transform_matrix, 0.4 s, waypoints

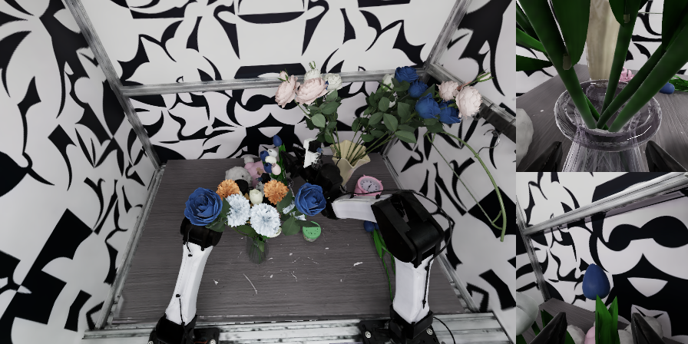R 516 -47 267, 84 51 18, 54 -82 -19, 50. L 473 -29 96, 24 -97 -1, -97 -24 2, 66. Camera -75 68 824, 67 0 -74, -4 -100 -3
right matrix: -0.050 0.542 0.839 0.516 -0.253 -0.820 0.514 -0.047 0.966 -0.187 0.178 0.267; gripper: 0.050
left matrix: 0.023 -0.970 0.241 0.473 -0.009 -0.241 -0.971 -0.029 1.000 0.020 -0.014 0.096; gripper: 0.066

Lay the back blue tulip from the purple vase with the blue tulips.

right matrix: -0.077 0.538 0.839 0.543 -0.226 -0.829 0.511 -0.022 0.971 -0.151 0.186 0.273; gripper: 0.045
left matrix: 0.023 -0.970 0.242 0.473 -0.009 -0.242 -0.970 -0.029 1.000 0.020 -0.014 0.096; gripper: 0.064
